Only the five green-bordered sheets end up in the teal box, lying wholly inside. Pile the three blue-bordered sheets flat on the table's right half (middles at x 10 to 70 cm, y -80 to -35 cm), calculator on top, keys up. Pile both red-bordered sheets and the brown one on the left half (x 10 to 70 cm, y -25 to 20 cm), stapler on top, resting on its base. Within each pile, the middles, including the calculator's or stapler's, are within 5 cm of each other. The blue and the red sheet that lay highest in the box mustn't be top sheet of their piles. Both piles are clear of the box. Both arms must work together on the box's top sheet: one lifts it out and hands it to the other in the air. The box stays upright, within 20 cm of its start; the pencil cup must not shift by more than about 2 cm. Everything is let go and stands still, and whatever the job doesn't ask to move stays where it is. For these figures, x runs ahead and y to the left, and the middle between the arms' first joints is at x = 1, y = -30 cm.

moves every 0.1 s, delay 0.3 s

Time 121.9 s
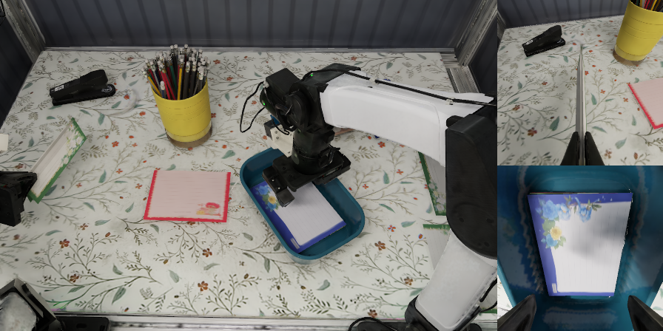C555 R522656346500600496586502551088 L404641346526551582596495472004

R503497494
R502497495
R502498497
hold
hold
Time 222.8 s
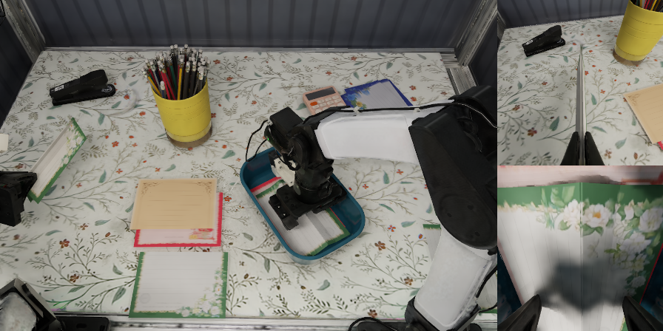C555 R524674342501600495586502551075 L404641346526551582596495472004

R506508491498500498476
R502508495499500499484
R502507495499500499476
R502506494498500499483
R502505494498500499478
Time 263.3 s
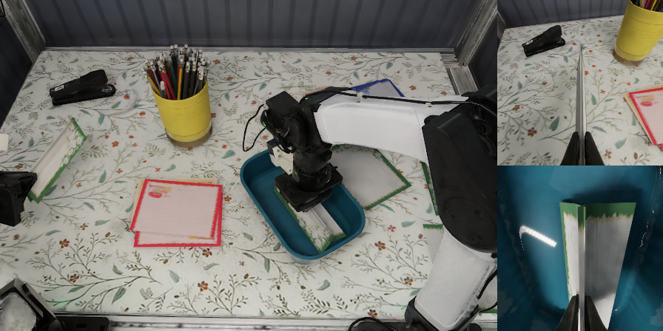C555 R523666343503600493586501551006 L404641346526551582596495472004

R499503500500499500522
R499503499499499500516
R500502499499500500505
hold
hold
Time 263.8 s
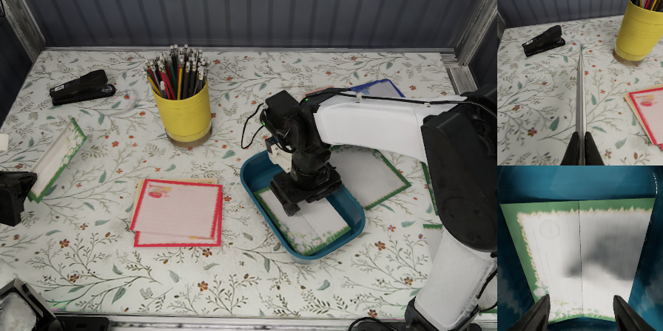C555 R522667345501600495586501551063 L404641346526551582596495472004

hold
R500494499500500500520
R500488499500500500520
R500470499500500500514
R499452501
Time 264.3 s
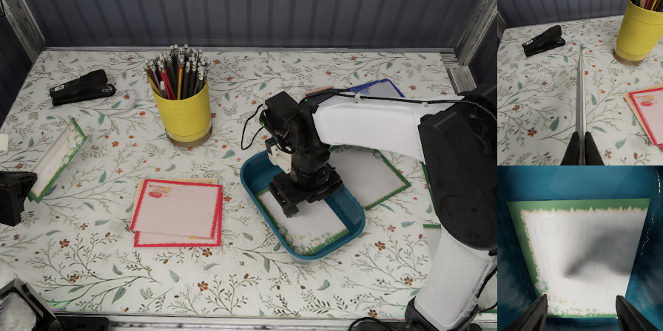C555 R523667345502600495586501551070 L404641346526551582596495472004

R497455502
R499467499
R503483494
R503490494
R500490498
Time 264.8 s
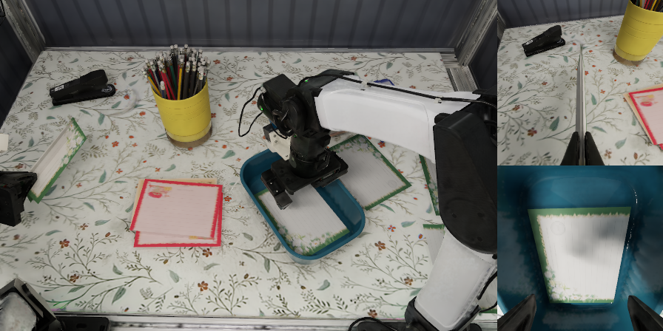C555 R522659346501600496586501551088 L404641346526551582596495472004

R499490500
R498491502
R497494502
R498498501
hold
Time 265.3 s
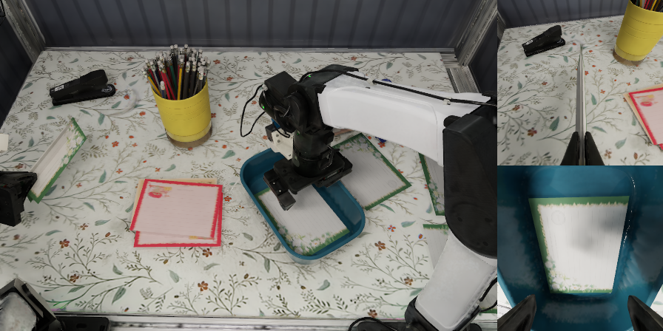C555 R523656344502600494586501551088 L404641346526551582596495472004

hold
hold
R500487501 L515500497
R500473502 L530499495
R500462502 L541501493500499500497
R502471499 L527505493498496498497
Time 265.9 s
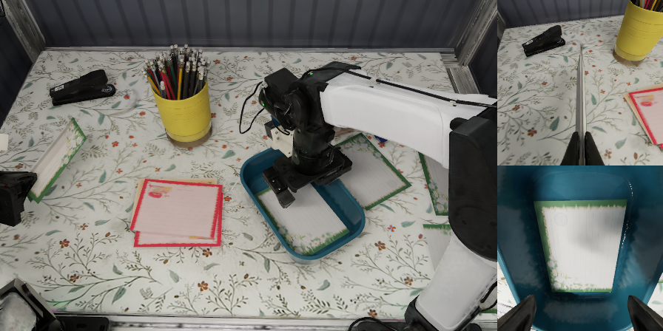C555 R522655345502600495586501551088 L404641346526551582596495472004

R505479496498503499500 L522509493495492496497
R506485495497506498500 L522512494494489495497
R505484498497509498500 L534509493495491497497
R504488500498507499500 L517509495496489497497
R504493499497510498489 L509510497495484498497
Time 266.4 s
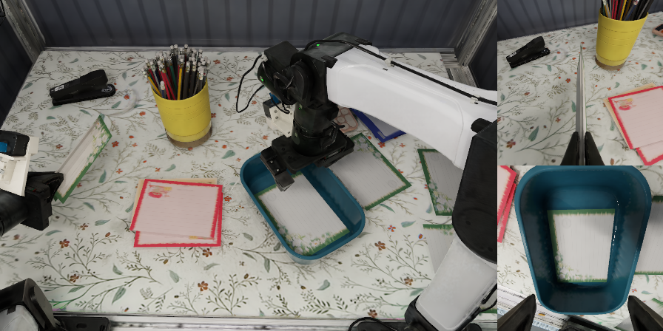C555 R521643347500600497586502550088 L420638343530548583594499466004

R505498499497512498489 L508510499496481499497
R504497501497515498494 L524506497498486500497
R503500502498512498500 L508503501500484500497
R503500502498513498493 L501501506502479500497
R503502502497514498493 L506496509504478499497
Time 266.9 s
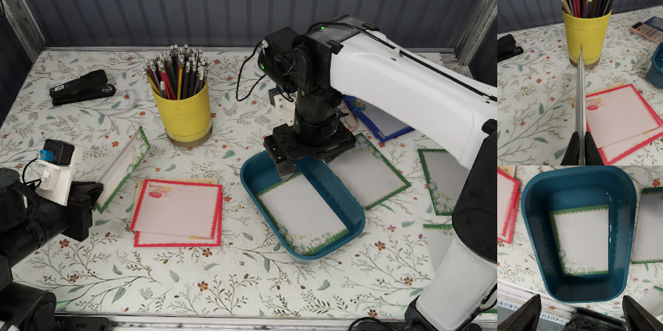C555 R521638347499600497591502541078 L438639338537550578591495460004

R503500503497516498500 L525494504505484499497
R502502503498513498500 L514490507506485498497
R502503503497514498492 L514480510509483495497
R503504503497515497492 L520476510510484493497
R503502505497516497500 L535477506509488493497
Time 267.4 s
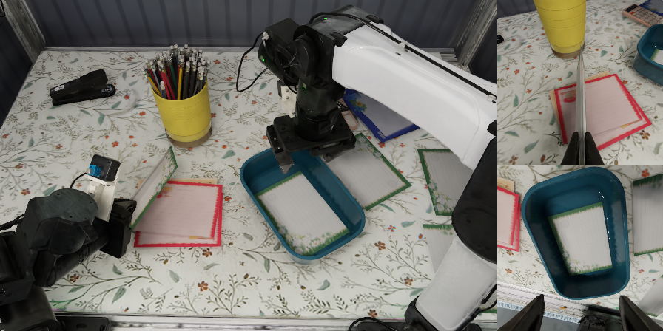C555 R521635347498600498596503528072 L450646334531557576593499463004

R503504504497513497500 L524484506507489494497
R503504504497513497493 L523484506507488493497
R504503504497514497493 L526482505508489493497
R503502505497516498500 L538482503508491494497
R503503504497513498500 L527487503506492496497
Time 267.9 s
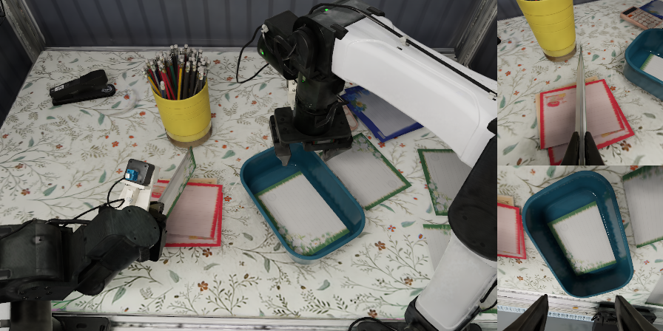C555 R521633348497600498599503513062 L461644333525555579595500470004

R503504504497514497493 L525488503506492496497
R503504504497515497493 L528485502507492495497
R503503506497516497500 L537488500506493497497
R504504505497513497500 L524492500506494499497
R504506504497509497500 L522492501506493499497
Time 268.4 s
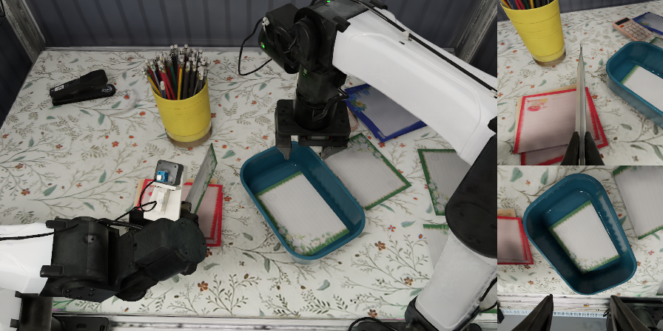C555 R522630348496600498600504498053 L474642332523553582597497474004

R504508502497505497500 L524492500506493500497
R503509502497503497500 L535492499506494501497
R503509503498502497500 L523493500505494501497
R503509503498502497500 L521494500505494502497
R503508503498501497500 L523494500506494503497
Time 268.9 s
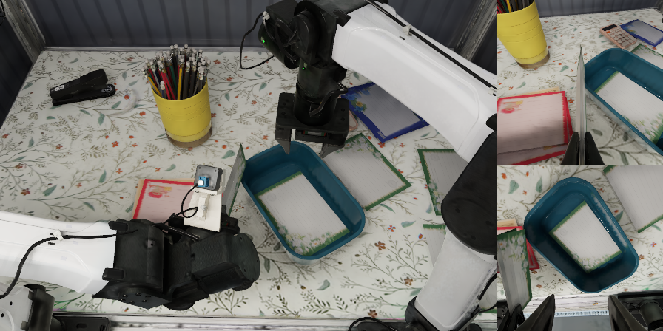C555 R522629349496600498599504486051 L490641330523551583597494477004

R503505502 L533495498506495503497
R502502501 L522496499506496503497
L520496502506495504497
L523495504506495504497
L532495505506495504497
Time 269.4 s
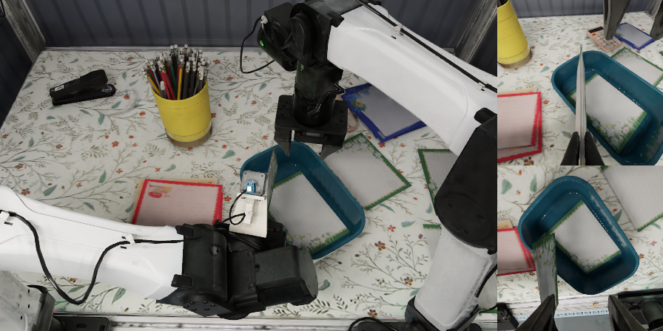C555 R522631349498600495599502485051 L505641327522551583597492479004

L529497514506496504497
L521498523506497505497
L509498522506497506497
L501498518506497506497
L498498511505498505497
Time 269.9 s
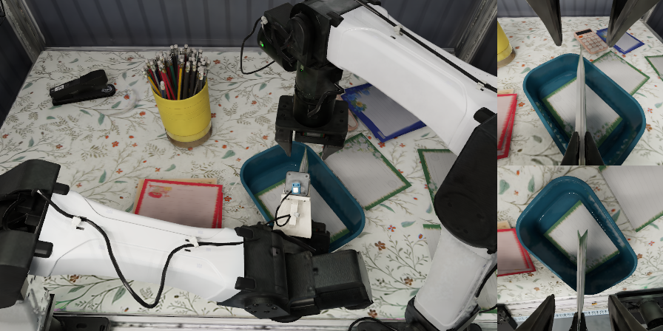C555 R523631349499600495599501485051 L519640328521550584598491481004

R499509498 L497498507505498504497
R499517496 L497498506505498504497
R500523495 L497498506505498504497
R499516497 L497498506504498503497
R497510499503501503500 L496498505503498502497
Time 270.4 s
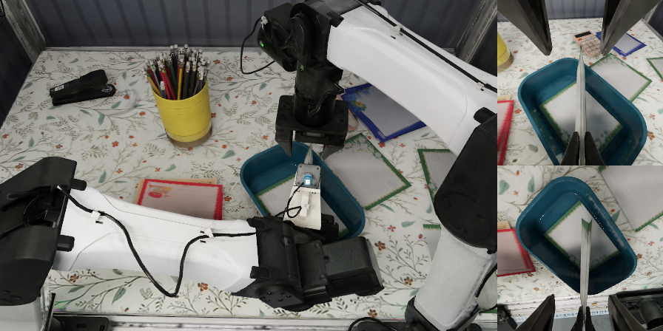C555 R523632349499600495599500485051 L521640331519550585598493482004

R496507499504501503500 L497498504
R497507497503501503500 L498499502
R497506497503500503500
R497505497504500503500
R497505497503500503500
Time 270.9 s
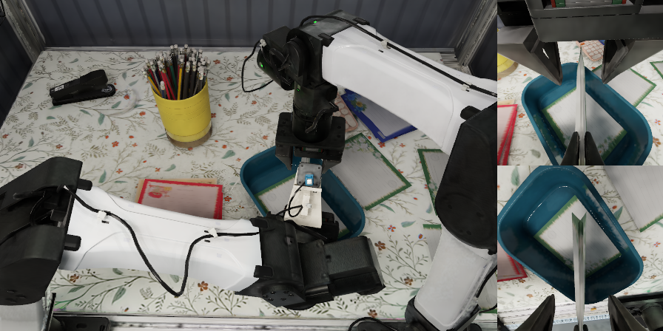C555 R524640348501600492599498484051 L521639332517547587598496483004

R497504496503500503500
R497502497503500503500
R497500497503500503500
R497497498503500503500
R497496498503500502460
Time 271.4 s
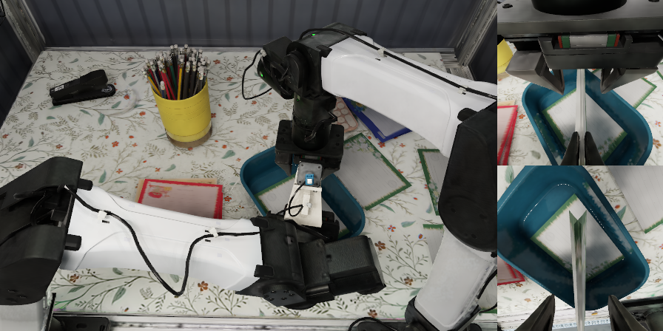C555 R524644347500600493599498484051 L521639333517546587598496483004

R497496497502500502460
R498496497502500502468
R499497497502500502489
R499498498501500501494
R499498498500500501495
